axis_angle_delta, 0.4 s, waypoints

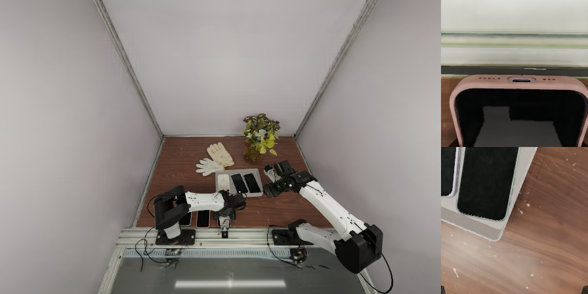R 214 -216 139, 28 13 -95, 42 -91 0, 94. L 101 51 17, 1 0 -100, 0 100 0, 74. Camera -132 59 893, 65 1 -76, 0 -100 -1

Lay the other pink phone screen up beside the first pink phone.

right position: 0.0 0.0 0.0; gripper: 9.4
left position: -0.2 0.4 -0.3; rotation: 1.00 0.04 0.08 0.4; gripper: 9.4
